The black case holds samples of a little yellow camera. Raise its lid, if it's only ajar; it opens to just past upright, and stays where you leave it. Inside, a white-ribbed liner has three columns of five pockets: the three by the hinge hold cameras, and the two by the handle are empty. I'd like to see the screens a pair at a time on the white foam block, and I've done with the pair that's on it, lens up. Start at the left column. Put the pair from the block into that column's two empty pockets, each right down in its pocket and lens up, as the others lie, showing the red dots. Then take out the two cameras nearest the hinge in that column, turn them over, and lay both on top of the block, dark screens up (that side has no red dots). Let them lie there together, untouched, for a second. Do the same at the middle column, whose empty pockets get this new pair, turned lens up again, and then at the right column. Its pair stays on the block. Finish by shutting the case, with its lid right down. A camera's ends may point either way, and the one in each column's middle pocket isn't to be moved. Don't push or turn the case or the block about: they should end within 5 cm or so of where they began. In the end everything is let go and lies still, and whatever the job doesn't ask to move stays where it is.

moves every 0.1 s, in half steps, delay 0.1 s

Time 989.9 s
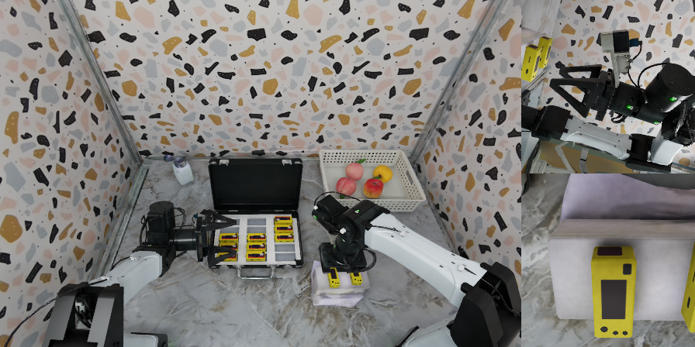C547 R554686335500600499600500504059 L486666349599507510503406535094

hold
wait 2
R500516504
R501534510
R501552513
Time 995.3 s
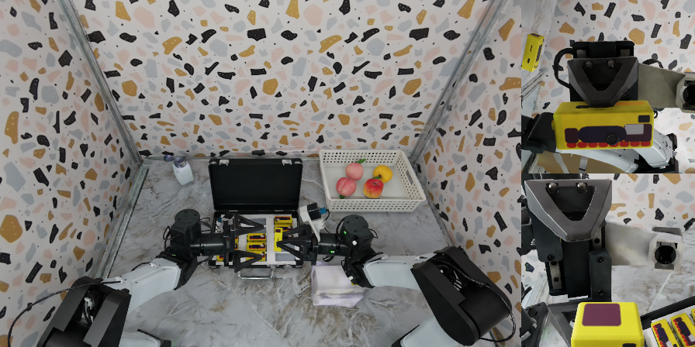C547 R514666348400502509509536593024 L504665346599508510504407536094

R499490497
R498494499
hold
hold
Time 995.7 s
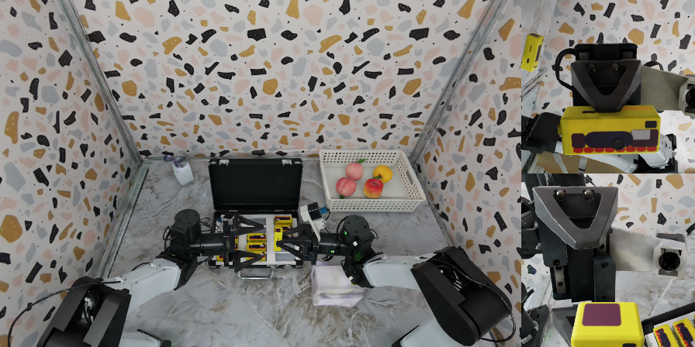C547 R513665348400500509508535593024 L504665346599508511504407536094

hold
hold
hold
hold
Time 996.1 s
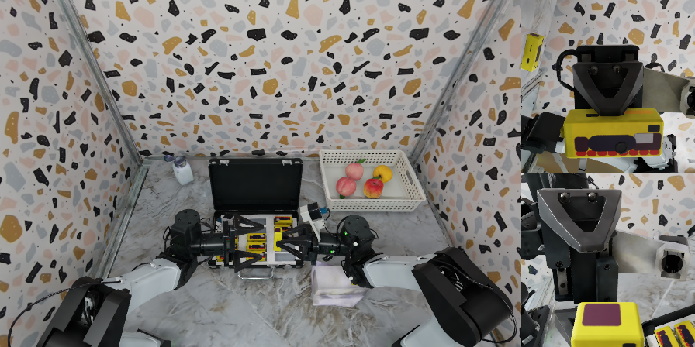C547 R513665348400500508508535593024 L504665346599508511504407536094

hold
L514498504
L528498508501502498500
L540496511
L543486518
L538474519507498497500
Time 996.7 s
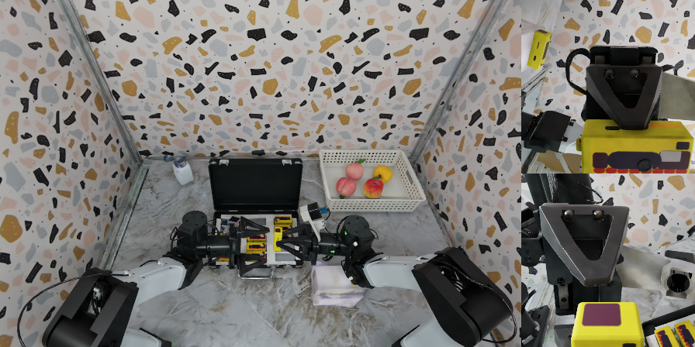C547 R513665348400500508508535593024 L508668345599510508506408538094

L530472519508498495500
L523478517507496497500
L516482515504496498500
L511482512504496498500
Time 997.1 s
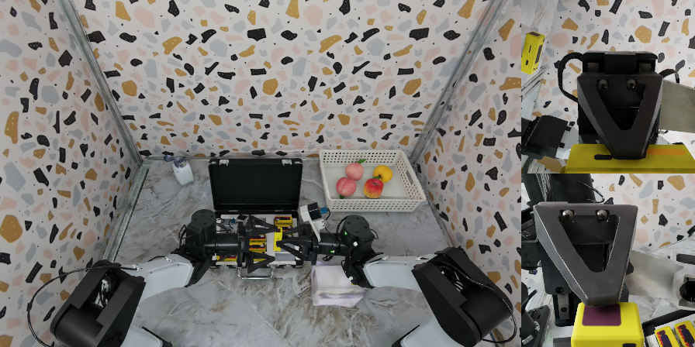C547 R513665348400500508508535593024 L513667346599509508506407537094

L506480513505498496500
L504482512505498496500
L504482512
L505482510
